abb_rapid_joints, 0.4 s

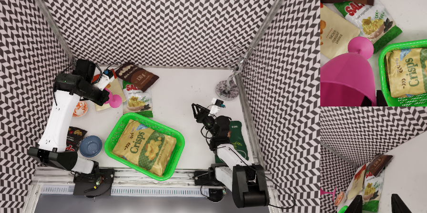R joints 5 63 14 44 -26 44, 323 -205 194, 86 51 -8, 30 -63 -71, 33. L joints -11 85 104 -87 10 18, 291 225 300, 33 -23 -91, -51 -86 4, 5. Camera -140 -19 1000, 49 0 -87, 2 -100 1
T_ROB_R: MoveAbsJ [4.8,62.6,13.8,44.0,-25.9,43.6], vmax, fine, tool0;
T_ROB_R: g_MoveTo 33.3;
T_ROB_L: MoveAbsJ [-10.6,85.0,103.8,-86.7,9.7,18.3], vmax, fine, tool0;
T_ROB_L: g_MoveTo 5.3;

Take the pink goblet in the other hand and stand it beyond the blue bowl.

T_ROB_R: g_MoveTo 33.5;
T_ROB_L: MoveAbsJ [4.4,80.6,90.7,-90.2,4.7,21.7], vmax, fine, tool0;
T_ROB_L: g_MoveTo 0.4;
